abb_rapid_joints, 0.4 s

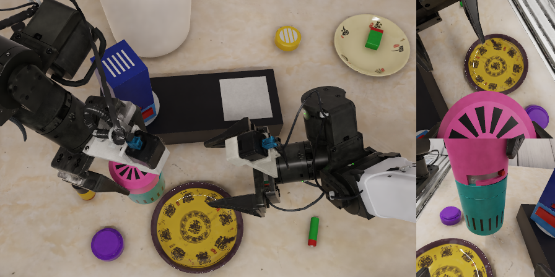R joints 26 93 32 24 -61 -37, 231 -27 122, -4 96 -28, 100 6 7, 89. L joints -28 88 75 -69 34 85, 217 88 194, -14 -55 -82, -91 40 -11, 66. Camera 3 -2 745, 41 -2 -91, -1 -100 2
T_ROB_R: MoveAbsJ [26.5,93.2,32.1,24.1,-61.4,-37.2], vmax, fine, tool0;
T_ROB_R: g_MoveTo 88.5;
T_ROB_L: MoveAbsJ [-27.7,87.7,75.4,-68.8,33.5,85.0], vmax, fine, tool0;
T_ROB_L: g_MoveTo 65.8;

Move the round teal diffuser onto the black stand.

T_ROB_R: MoveAbsJ [30.1,98.6,29.5,52.7,-62.3,-22.5], vmax, fine, tool0;
T_ROB_L: MoveAbsJ [-27.2,86.8,78.5,-72.8,38.3,89.0], vmax, fine, tool0;
T_ROB_L: g_MoveTo 25.2;
